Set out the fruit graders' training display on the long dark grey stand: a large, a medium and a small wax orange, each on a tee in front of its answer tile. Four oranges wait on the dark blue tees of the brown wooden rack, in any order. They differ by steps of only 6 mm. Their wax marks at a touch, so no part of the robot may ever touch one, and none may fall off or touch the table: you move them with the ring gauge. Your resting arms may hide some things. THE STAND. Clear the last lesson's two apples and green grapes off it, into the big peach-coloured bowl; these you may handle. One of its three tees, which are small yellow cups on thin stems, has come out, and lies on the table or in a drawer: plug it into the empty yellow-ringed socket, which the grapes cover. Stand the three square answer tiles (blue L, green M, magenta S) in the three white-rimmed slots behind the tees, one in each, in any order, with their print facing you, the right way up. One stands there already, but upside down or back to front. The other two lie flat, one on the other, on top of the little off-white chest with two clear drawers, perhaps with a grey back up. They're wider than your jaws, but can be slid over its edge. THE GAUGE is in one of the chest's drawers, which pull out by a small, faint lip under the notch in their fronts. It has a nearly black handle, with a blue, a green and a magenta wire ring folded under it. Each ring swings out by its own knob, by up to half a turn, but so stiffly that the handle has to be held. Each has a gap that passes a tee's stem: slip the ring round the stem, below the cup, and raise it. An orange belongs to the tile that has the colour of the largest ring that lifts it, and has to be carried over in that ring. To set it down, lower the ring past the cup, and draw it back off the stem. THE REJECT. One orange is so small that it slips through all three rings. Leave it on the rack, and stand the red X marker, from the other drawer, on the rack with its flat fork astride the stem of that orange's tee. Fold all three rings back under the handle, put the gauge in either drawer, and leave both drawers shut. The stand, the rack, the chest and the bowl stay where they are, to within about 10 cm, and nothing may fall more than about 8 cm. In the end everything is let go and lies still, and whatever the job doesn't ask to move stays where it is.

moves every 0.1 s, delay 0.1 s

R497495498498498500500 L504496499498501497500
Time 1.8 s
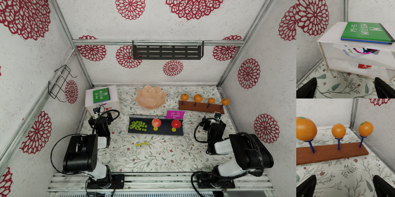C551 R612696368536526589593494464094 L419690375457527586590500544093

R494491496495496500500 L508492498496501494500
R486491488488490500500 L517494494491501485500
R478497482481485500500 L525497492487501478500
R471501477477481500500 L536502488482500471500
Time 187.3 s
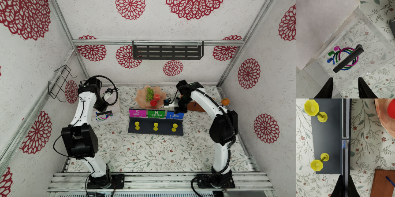C551 R547687374474597501506500600006 L429674375494597524581519444040

R500500500500500500521 L515507495478551503494
R500500500500500500521 L515508496480548501494
R500500500500500500516 L514511497484540500494
L512515498487533499500
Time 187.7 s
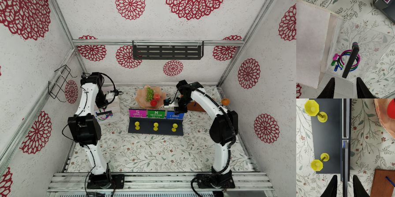C551 R547686374474596501506500600025 L431675379496599511547512413034

L511518495490523498500
L511520495493516498500
R501499500 L510519492494510498500
R503496500 L510519490493507498500
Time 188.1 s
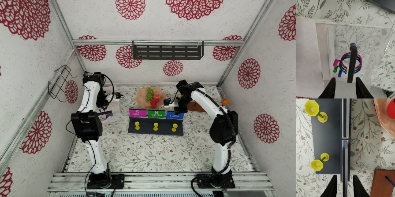C551 R547686374474596501506500600025 L431678380498600506530506405032

R505488499499501499500 L510514491495505498500
R507480497 L510509493496504498500
R508474498 L509508494496504498500
R509474498 L509506494497504498500
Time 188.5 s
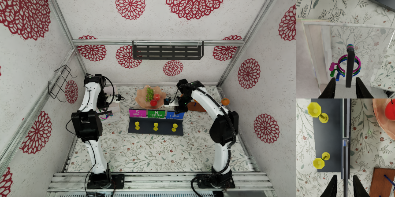C551 R547683374474596502506500600025 L431681379498600503527503404032

R509480498 L509505494497504498500
R508487498498500499500 L509505494497504498500
R506497497497499499500 L508504494497503498500
R505503498497499498500 L506503495498502499500
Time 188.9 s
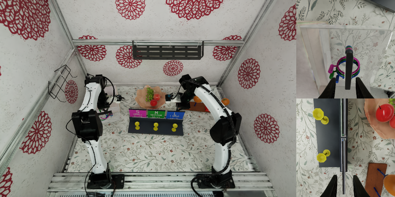C551 R549675374473596505507497600025 L432682379499600502526502403032

R504503500 L503501496
R503503501 L501500497
R503503502 L500498499
R502503502 L499497499
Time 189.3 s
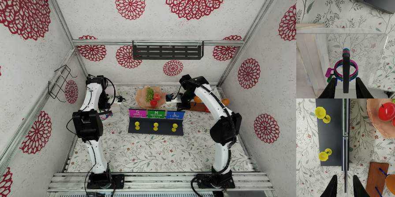C551 R549675373474596503506499600025 L434683378500600500524500403032

R502504502 L499497499
R502506501 L500498499
R502507501 L500498499
R501506501 L499498499
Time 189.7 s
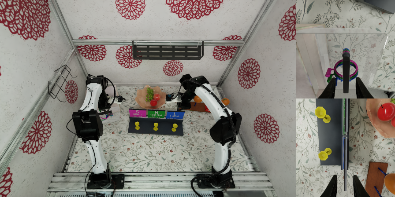C551 R549674374474596503506498600025 L434683378500600500524500403032

R501503501 L499498499
L499498499
L499498500
L500498500
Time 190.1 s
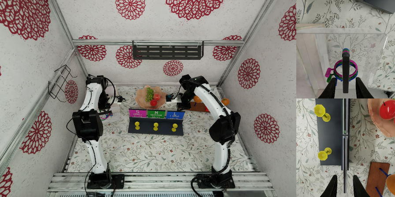C551 R550676374474597502506500600025 L434683378500600500524500403032

L499501501
L499504502
L498511502
L497516503502499500500
L497516505
L497513507503499500500
L497509509504499500500
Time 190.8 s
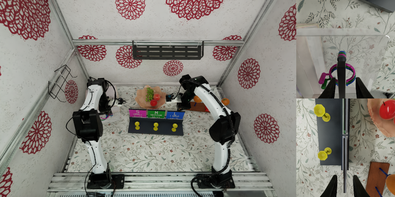C551 R550676374474597502506500600025 L434688376500600497524497403032

L497509507503499500500
L497510505
L498508505
L497508505
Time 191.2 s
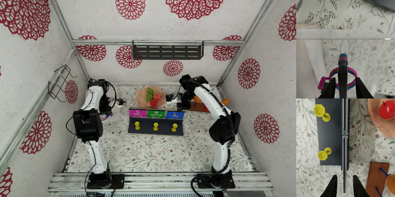C551 R550676374474597502506500600025 L434691376500600498524498403032

L497507505
L497505504
L497503505
L497501505
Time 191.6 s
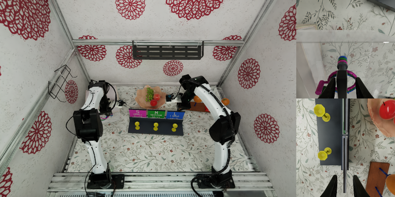C551 R550676374474597502506500600025 L434693376500600498524498403032

L497501505
L497501504
L497501504
L498501503502499500492
